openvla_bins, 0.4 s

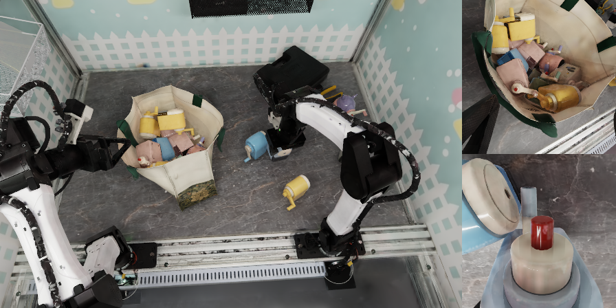R 159 -14 914, -4 49 87, 96 -23 17, 56. L -277 -27 664, 53 -35 78, 84 10 -53, 92. Camera 873, 0 -49 -87

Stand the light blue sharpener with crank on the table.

128 128 128 127 128 126 41 128 129 128 128 126 129 248
